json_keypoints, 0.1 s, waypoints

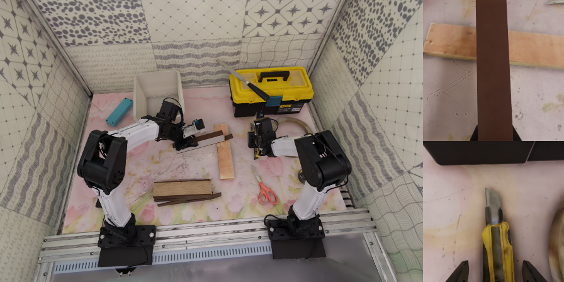R 398 -217 33, 67 1 -75, 2 -100 0, 51. L 348 58 88, 12 -63 -76, -98 -18 -1, 22. Camera -158 9 920, 52 -2 -85, -4 -100 0
{"right": {"points": [318.5, -218.0, 122.7, 397.7, -181.3, 33.0, 398.9, -252.8, 33.3]}, "left": {"points": [332.6, 134.5, 179.8, 326.9, 54.7, 88.0, 368.1, 62.3, 88.4]}}

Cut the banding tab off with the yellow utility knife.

{"right": {"points": [324.5, -220.5, 117.2, 405.4, -182.4, 29.6, 407.3, -253.6, 29.3]}, "left": {"points": [333.7, 134.1, 180.4, 338.0, 55.8, 89.0, 357.6, 59.4, 89.0]}}
